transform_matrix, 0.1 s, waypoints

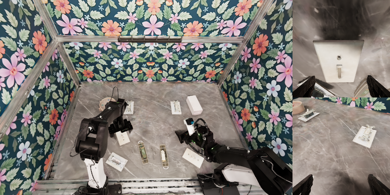R 281 -173 79, 79 37 -48, 42 -91 -1, 91. L 295 195 52, -16 -6 -98, 30 -95 1, 86. Camera -108 106 923, 61 -8 -79, -11 -99 2
right matrix: 0.442 0.423 0.791 0.281 0.198 -0.906 0.375 -0.173 0.875 -0.009 -0.484 0.079; gripper: 0.091
left matrix: 0.940 0.299 -0.164 0.295 0.293 -0.954 -0.064 0.195 -0.176 0.012 -0.984 0.052; gripper: 0.086

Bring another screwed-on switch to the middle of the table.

right matrix: 0.443 0.420 0.792 0.280 0.195 -0.907 0.372 -0.173 0.875 -0.010 -0.484 0.079; gripper: 0.092
left matrix: 0.937 0.304 -0.171 0.296 0.299 -0.953 -0.053 0.197 -0.179 -0.001 -0.984 0.022; gripper: 0.087
